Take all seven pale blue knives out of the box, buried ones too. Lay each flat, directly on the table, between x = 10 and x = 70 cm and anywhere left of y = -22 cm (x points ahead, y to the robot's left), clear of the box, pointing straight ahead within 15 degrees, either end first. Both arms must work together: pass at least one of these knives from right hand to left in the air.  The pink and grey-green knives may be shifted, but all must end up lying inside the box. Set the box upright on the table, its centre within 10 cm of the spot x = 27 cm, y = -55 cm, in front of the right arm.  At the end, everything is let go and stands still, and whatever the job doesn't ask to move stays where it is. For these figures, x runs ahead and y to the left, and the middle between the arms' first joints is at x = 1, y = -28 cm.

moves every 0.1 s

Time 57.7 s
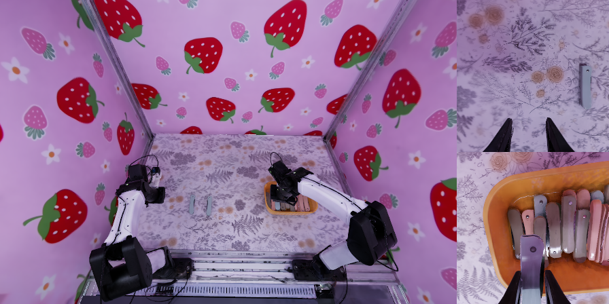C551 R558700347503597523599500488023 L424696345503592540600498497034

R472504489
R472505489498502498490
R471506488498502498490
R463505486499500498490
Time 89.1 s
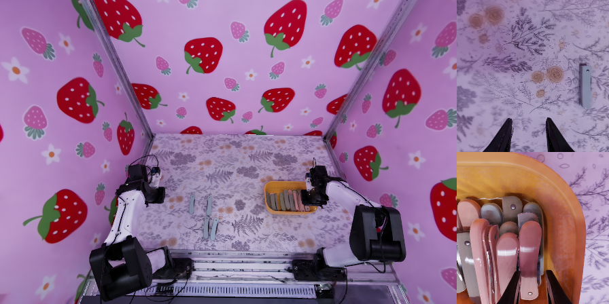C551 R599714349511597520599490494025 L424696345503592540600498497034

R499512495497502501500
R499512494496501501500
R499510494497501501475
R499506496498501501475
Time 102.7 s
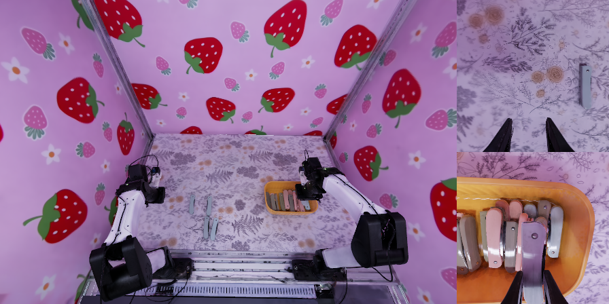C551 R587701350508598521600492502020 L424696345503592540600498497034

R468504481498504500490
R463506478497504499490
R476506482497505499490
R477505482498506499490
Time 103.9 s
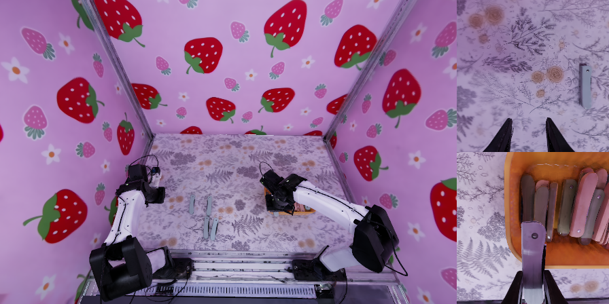C551 R554700337506598520600493502020 L424696345503592540600498497034

R474505490499505497490
R465504487499504497490
R474505489499503497490
R476507491499504497490
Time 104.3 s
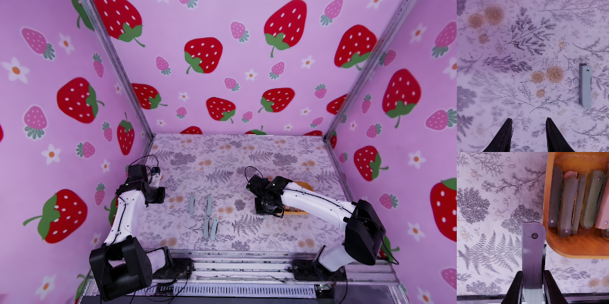C551 R542700333506598520600493502020 L424696345503592540600498497034

R475509490499504497490
R467510488499504496490
R475509490499503497490
R476511491499504497490
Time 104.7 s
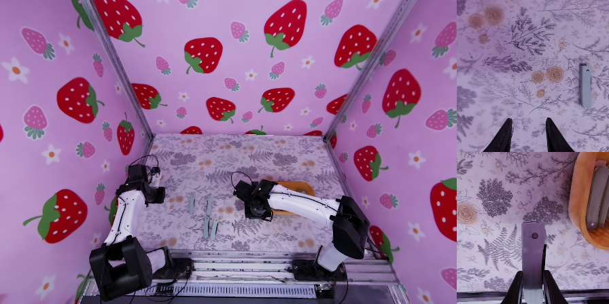C551 R532701330506598519600493501020 L424696345503592540600498497034

R475513490499504496490
R466516488499503496490
R475515489499502496490
R478515490500502496490
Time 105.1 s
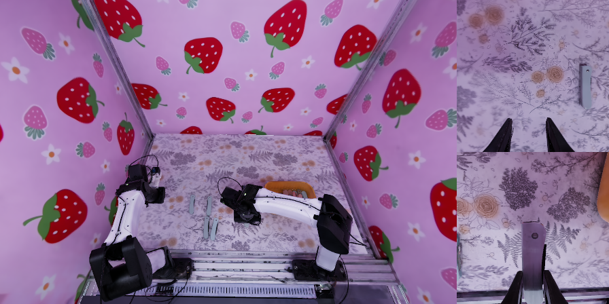C551 R521703326507598519600493501020 L424696345503592540600498497034

R476514490500503496490
R467516488500502496490
R476516490500502496490
R479517490500502495490
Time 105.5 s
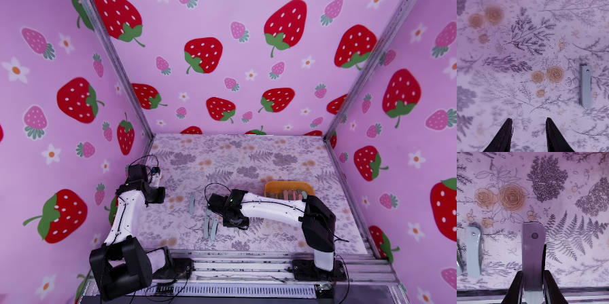C551 R510706323506598519600494501020 L424696345503592540600498497034

R478517490500503495490
R468519489500502496490
R478518490500501495490
R484526491499501494490
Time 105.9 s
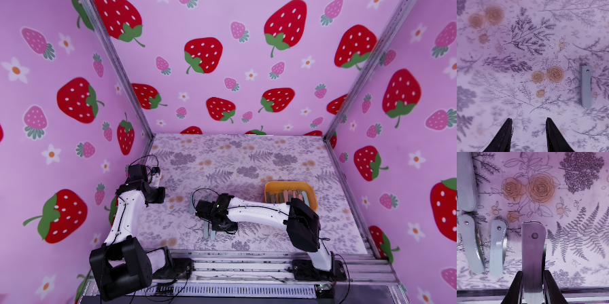C551 R499709319505598519600495501020 L424696345503592540600498497034

R486532492499502494490
R491529495500502494490
R497533496500501495490
R502533498500501496490
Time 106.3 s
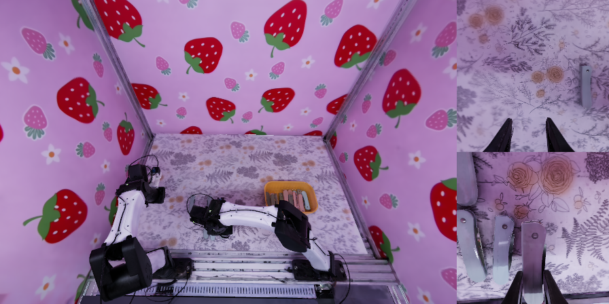C551 R495714318507598518600493500020 L424696345503592540600498497034

R503528501501501497490
R506526500500501496490
R508522500500500495490
R507518500500500495490
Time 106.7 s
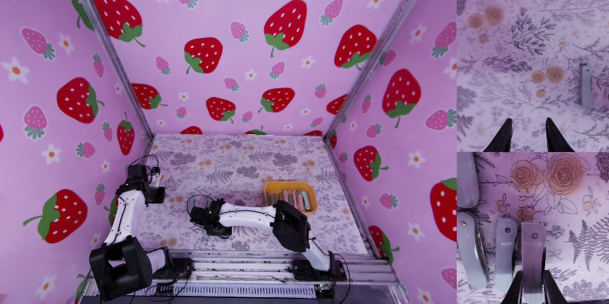C551 R494717318506598519600494499020 L424696345503592540600498497034

R508518500500500495514
R509518500500500494511
R509516500500500495510
R506510500500500496500
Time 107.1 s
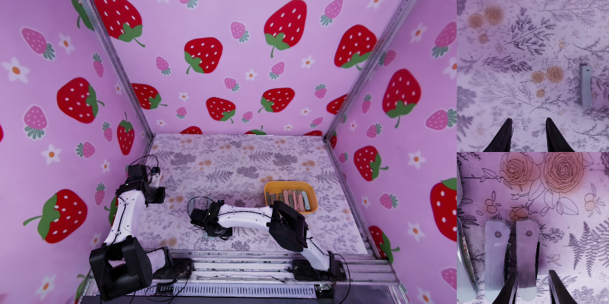C551 R496721318509598518600491499031 L424696345503592540600498497034

R503503501
hold
hold
hold
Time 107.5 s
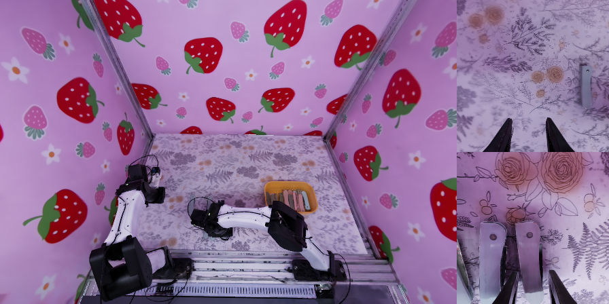C551 R496721318510598519599490499031 L424696345503592540600498497034

R500487500
R500476500
R508465504
R517458507
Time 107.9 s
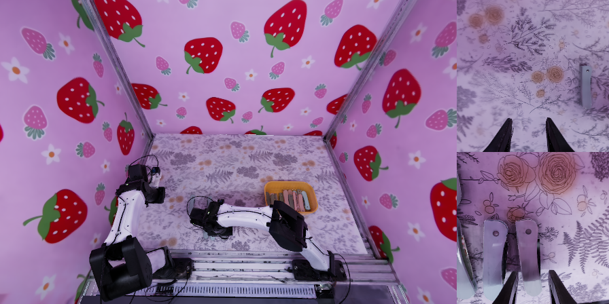C551 R497718318512598518599488499031 L424696345503592540600498497034

R531461511
R539463515500500501500
R545469518
R531479513
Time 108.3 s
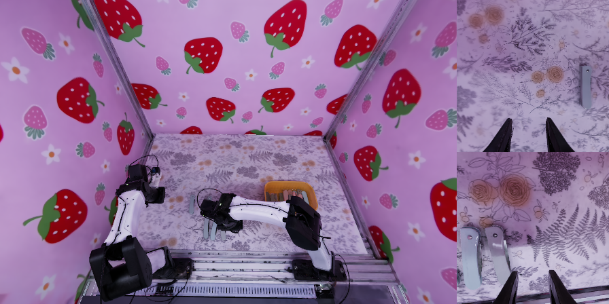C551 R509710322514598517599487497031 L424696345503592540600498497034

R530482512501498500500
R531482513
R538481515
R527480515502498503500
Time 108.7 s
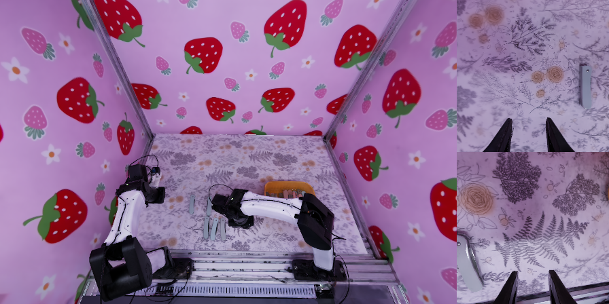C551 R520708324517597516599483497031 L424696345503592540600498497034

R524480517502498504500
R527482516502498503500
R536483515501498502500
R527483513502498502500
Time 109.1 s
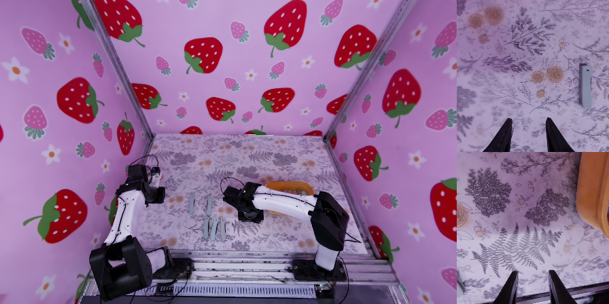C551 R530706329518597516598483496031 L424696345503592540600498497034

R526483514502497503500
R530486514502497502500
R539487515501497502500
R528487513502498503500
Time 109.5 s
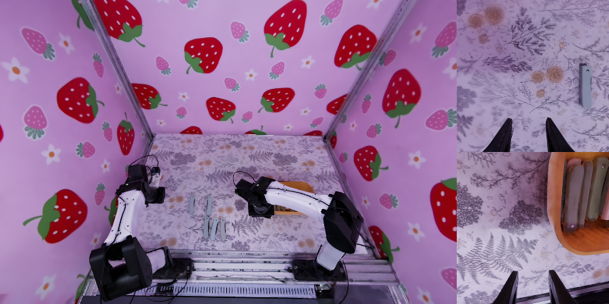C551 R541703333519597515598482496031 L424696345503592540600498497034

R525488514502497503489
R527491514502496503489
R536493516502496502494
R527491513502498503500
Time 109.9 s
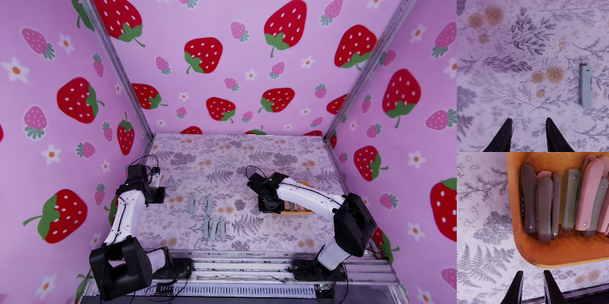C551 R552703337520597515598481496021 L424696345503592540600498497034

R525490514503496504500
R527492515503496504500
R535493517503496503500
R525493513503497503500
